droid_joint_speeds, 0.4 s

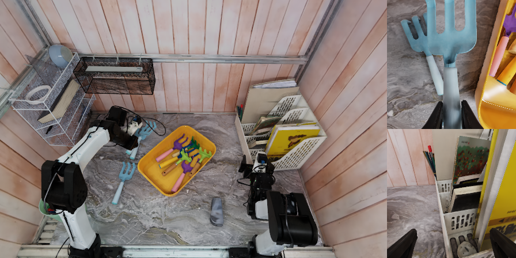R joints -4 91 12 71 4 0, 368 -344 126, 98 -15 -15, -15 -99 1, 89. L joints -8 111 93 -52 8 18, 445 215 126, 32 -19 -93, -46 -89 2, 22. Camera -82 -72 933, 61 1 -79, 1 -100 0

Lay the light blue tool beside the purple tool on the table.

[0.00, 0.00, 0.00, 0.00, 0.00, 0.00, 0.00, 0.32, 0.14, -0.33, 0.54, -0.20, -0.45, 1.00]
